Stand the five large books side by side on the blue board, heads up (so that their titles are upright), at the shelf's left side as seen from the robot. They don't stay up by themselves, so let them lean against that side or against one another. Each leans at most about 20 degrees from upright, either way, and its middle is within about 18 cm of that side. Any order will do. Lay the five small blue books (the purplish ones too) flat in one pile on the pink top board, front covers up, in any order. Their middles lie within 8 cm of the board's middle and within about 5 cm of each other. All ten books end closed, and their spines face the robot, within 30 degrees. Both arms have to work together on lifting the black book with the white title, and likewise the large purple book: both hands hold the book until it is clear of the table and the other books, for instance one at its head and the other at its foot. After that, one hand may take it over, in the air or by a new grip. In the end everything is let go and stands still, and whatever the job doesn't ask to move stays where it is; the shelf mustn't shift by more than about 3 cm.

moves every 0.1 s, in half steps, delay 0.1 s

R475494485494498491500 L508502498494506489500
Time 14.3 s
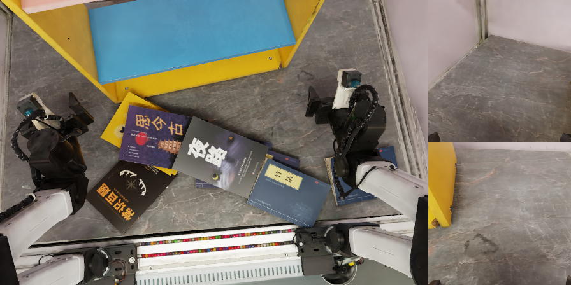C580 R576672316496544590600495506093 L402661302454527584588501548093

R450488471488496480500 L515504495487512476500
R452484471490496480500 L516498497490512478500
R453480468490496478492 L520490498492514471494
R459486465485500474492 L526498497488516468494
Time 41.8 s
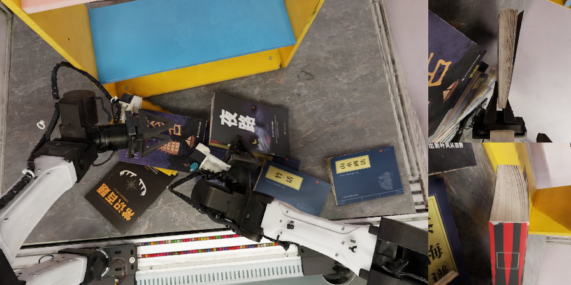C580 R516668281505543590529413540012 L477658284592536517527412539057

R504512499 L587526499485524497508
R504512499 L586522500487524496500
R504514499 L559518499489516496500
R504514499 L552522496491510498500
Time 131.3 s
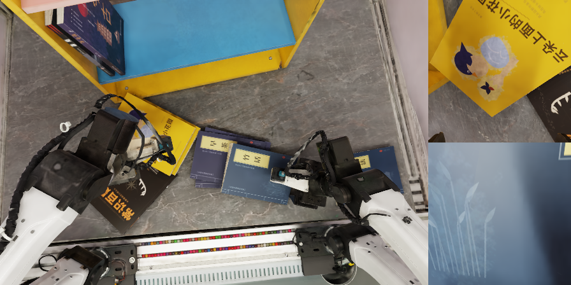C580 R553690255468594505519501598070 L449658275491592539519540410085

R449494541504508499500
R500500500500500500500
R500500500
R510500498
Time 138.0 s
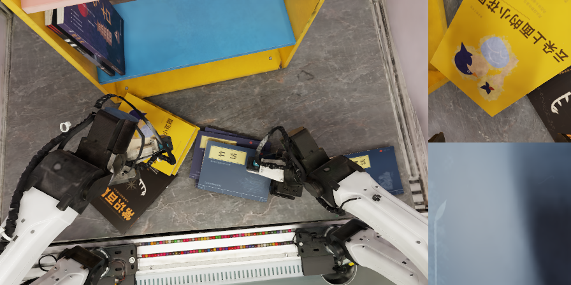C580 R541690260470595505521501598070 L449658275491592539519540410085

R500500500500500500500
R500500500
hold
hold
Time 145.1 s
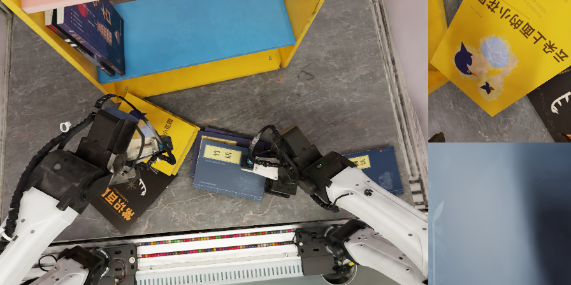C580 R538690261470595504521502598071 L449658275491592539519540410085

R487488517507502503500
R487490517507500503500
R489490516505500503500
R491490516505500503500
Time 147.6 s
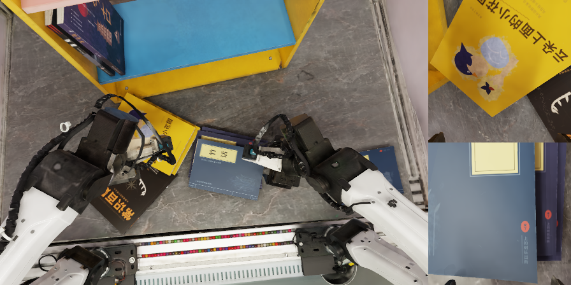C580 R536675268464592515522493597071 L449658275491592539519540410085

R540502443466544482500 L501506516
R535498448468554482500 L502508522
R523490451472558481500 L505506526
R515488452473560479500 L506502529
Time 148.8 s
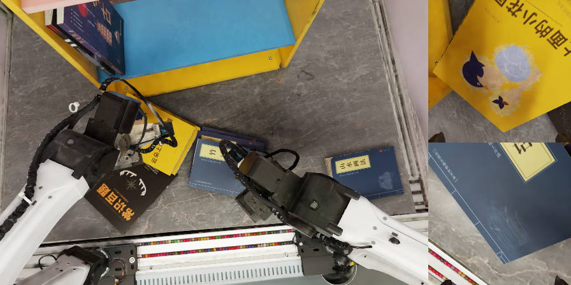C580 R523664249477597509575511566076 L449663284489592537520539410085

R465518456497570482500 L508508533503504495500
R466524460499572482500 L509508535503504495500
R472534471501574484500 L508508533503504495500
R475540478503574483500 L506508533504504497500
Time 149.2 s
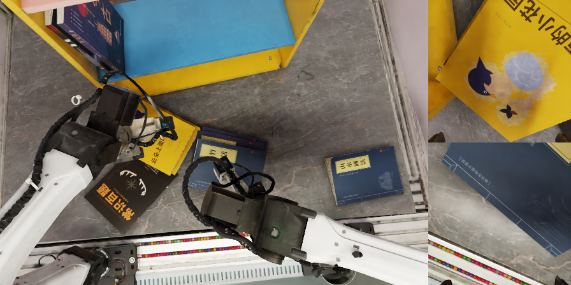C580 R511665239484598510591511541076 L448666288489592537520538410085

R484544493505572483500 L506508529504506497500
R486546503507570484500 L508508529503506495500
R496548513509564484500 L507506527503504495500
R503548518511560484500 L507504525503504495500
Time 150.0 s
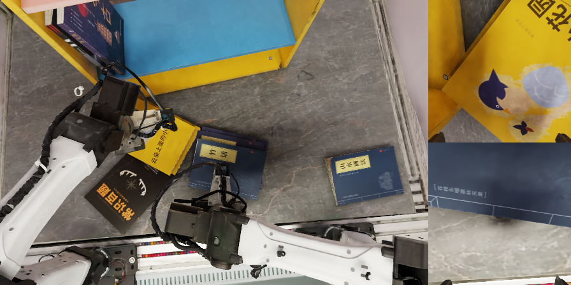C580 R502676238496599514599506490076 L448669293489592537520539410085

R526542528509530484500 L507500515
R529542523509522484500 L507498513
R532542518509512484500 L506498511
R537544513509508482500 L506498509
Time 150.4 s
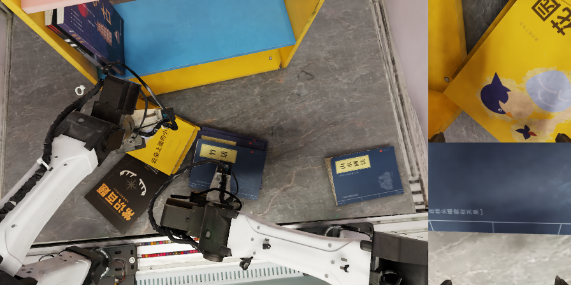C580 R500679240496599515598507479076 L448669294489592538519540410085

R543542512508506480500 L505498507
R547544511508506478500 L505498505
R547544511508506478500
R549546511508506478500
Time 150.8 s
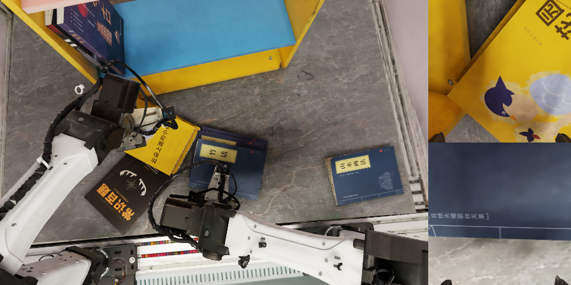C580 R499681240495599515597508479076 L449669295491592539519540410085

R551546510508506478500
R551540510508506478500
R549534511508504478500
R549530511508504478500
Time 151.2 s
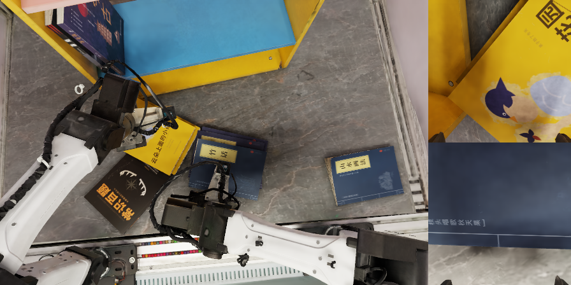C580 R500683240495599516597509478076 L449669295491592539519540410085

R551530510508504476500
R553530508506504476500
R553530508506504476500
R546524507506504478500
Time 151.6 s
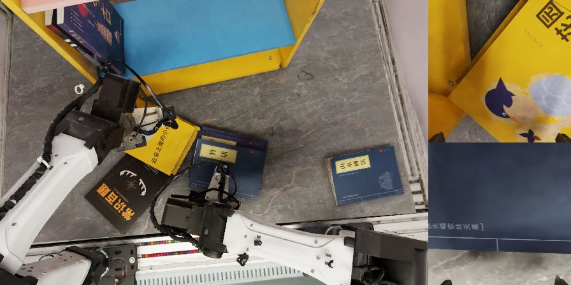C580 R501685241497599517597507478076 L449669295491592539519540410085

R534512506505504485500
R519504504502502491500
R513500502
R506500499
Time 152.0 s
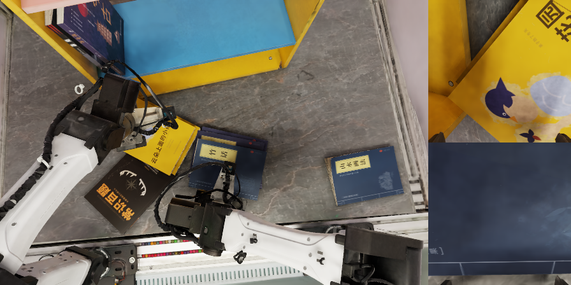C580 R505687242504598519597500477076 L449669295491592539519540410085

hold
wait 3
R498506498
R498512498
R498512498
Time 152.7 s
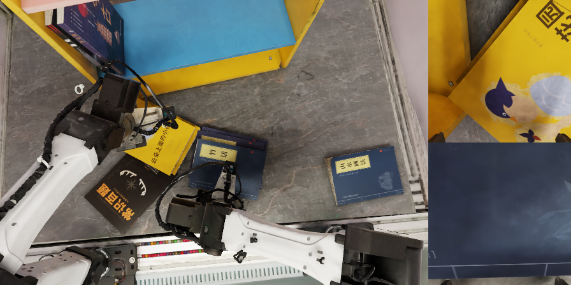C580 R506688242506598519597499476076 L449669295491592539519540410085

R496514499
R492514500
R490516500
R488516500
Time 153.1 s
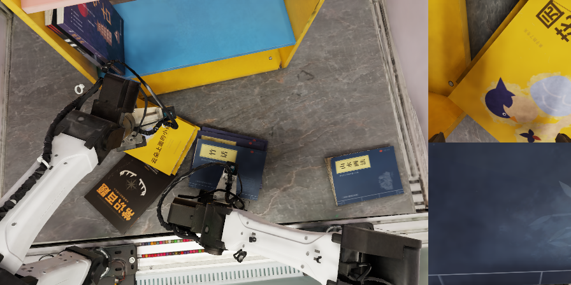C580 R507689241507598519597498476076 L449669295491592539519540410085

R488512500
R488508500
R488508500
R488508500
R488508500
R488508500
R488510500
R488508500
R488508500
R488508500
R488508500
R488508500
R492508500
R492508500
R492508500
R490508500
R492508500
R492508500
R492508500
R492508500
R492508500
R492508500
R492498500
R492488500
R494490499
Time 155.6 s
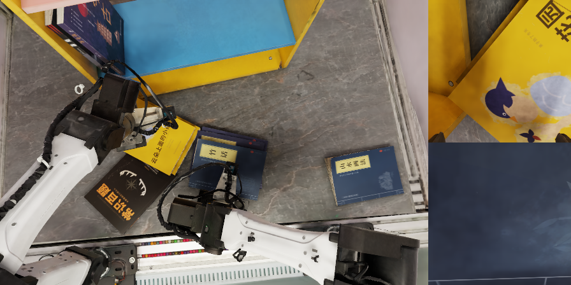C580 R507690242506598519597499476076 L449669295491592539519540410085

R492490500
R498492513
R501492526
R503492536500502500500
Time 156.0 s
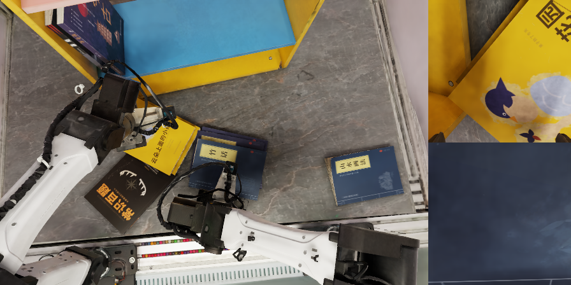C580 R507690243505598519597500475076 L449669295491592539519540410085

R503492538500504500500
R505492538
R506492542
R509492545
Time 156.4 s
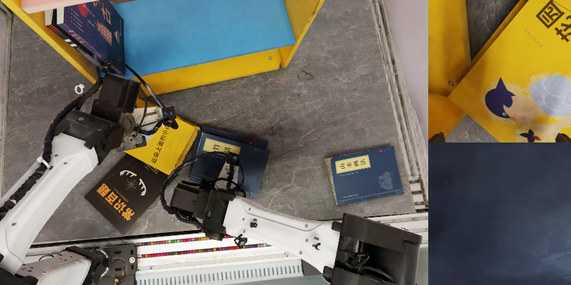C580 R507690248505598518596500473076 L449669295491592539519540410085

R510492551
R512492553
R512490553
R512490553
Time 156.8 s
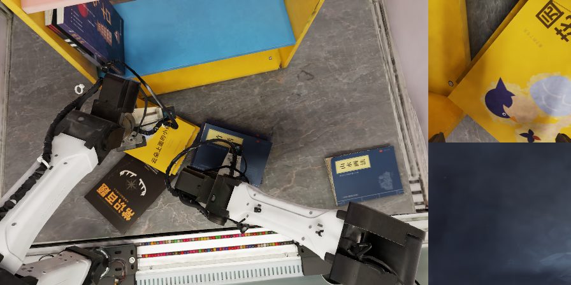C580 R509690254505599517596500472076 L449669295491592539519540410085

R513490555
R511490557504496497500
R511490557506496497500
R511490557506496497500
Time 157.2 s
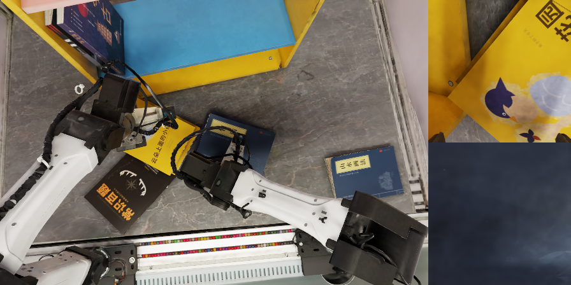C580 R511690260505599516596500472076 L449669295491592539519540410085

R511490557506496497500
R511490559506498497500
R512490561506498499500
R511490559508498498500
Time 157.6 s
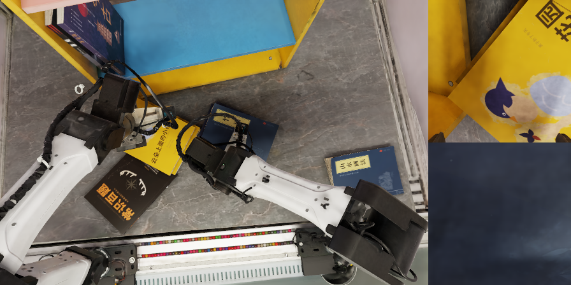C580 R513690266505599515596500473076 L449669295491592539519540410085

R511490559508496498500
R509490559507496497500
R510490561507498497500
R510490563507498497500
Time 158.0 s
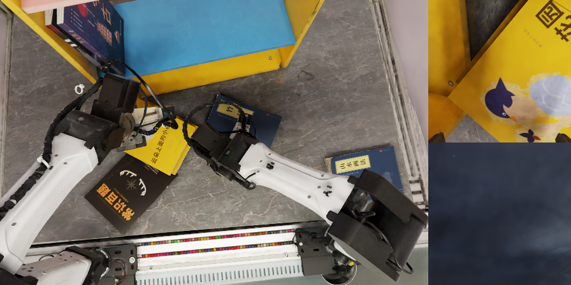C580 R514690273505599515596500473076 L449669295491592539519540410085

R512490563507498497500
R514490562507498497500
R514490562507496497500
R518490560507488497500
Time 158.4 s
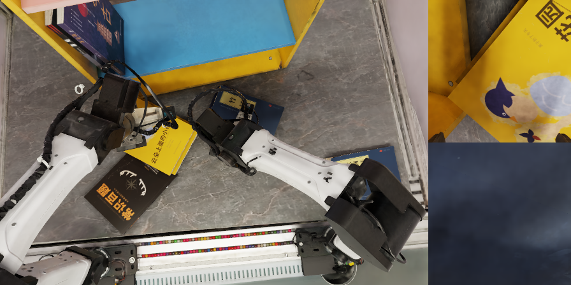C580 R516690279505599515596500472076 L449669295491592539519540410085

R521490557507480497500
R525488556508470498500
R527488556508464498500
R527488556508458498500
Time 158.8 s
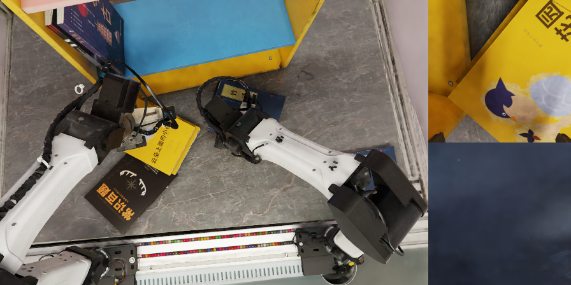C580 R520690284503599514598499482076 L449669295491592539519540410085

R526488558510456500500
R524488561510454500500
R520488559512456500500
R512488551513464502500
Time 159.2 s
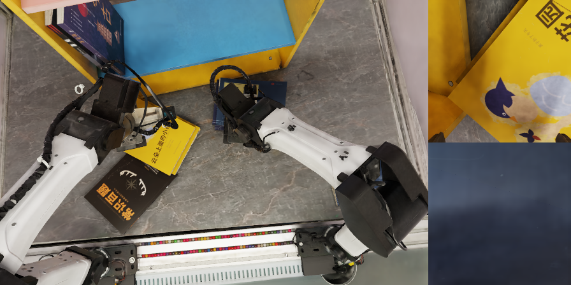C580 R525690290501599513600499500076 L449669295491592539519540410085

R505488548513468502500
R501488545513470502500
R501488547511472504500
R499488549511474504500
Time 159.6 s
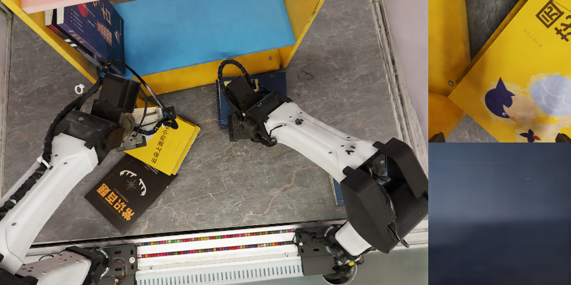C580 R526690292500599513599499511076 L449669295491592539519540410085

R497488545513480504500
R491486547513486504500
R487486549513490504500
R485486550513492504500
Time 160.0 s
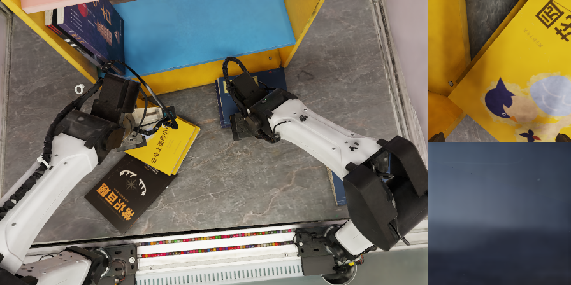C580 R528690293499599512598499518076 L449669295491592539519540410085

R485488548513494506500
R484488546515494505500
R484488546515496505500
R484488546515496505500
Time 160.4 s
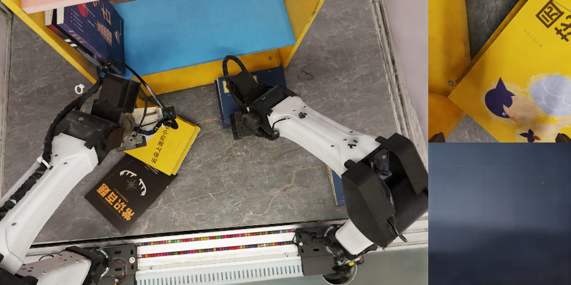C580 R528690294499599511598499519076 L449669295491592539519540410085

R484488546515496505500
R484488546516496507500
R484486546516496507500
R484488546516496507500
R484488546516496507500
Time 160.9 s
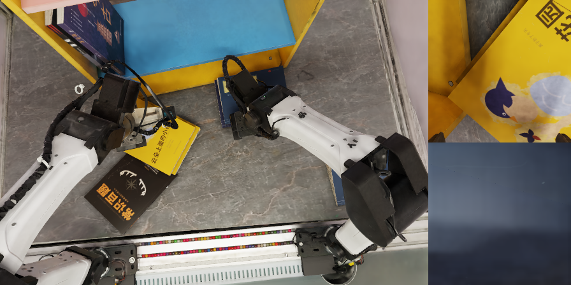C580 R528690294499599511598498519076 L449669295491592539519540410085

R484488544515496505500
R483488540515496505500
R483488540515496505500
R483488540517498505500
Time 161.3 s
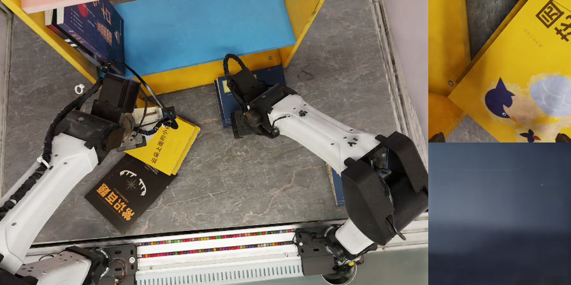C580 R528690294499599511598499520076 L449669295491592539519540410085

R483486540517498505500
R483488538516498507500
R483488536516498507500
R483488536516498507500
